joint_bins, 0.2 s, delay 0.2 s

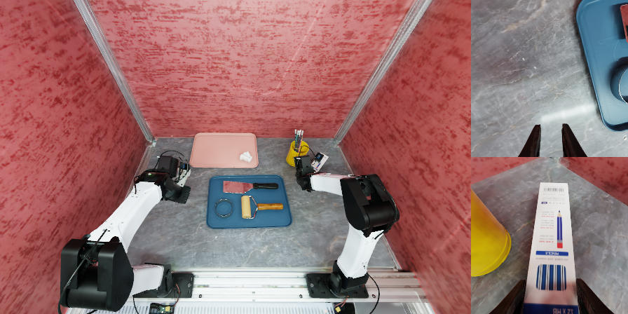R joints 11 113 61 0 37 37, 459 -323 51, 59 -52 -62, -64 -77 3, 47. L joints -3 80 57 -48 4 11, 296 271 118, 31 -9 -95, -27 -96 0, 20. Camera -52 59 797, 63 -1 -77, 0 -100 1

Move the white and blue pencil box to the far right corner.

127 128 128 129 127 127 107 128 128 128 128 128 128 56
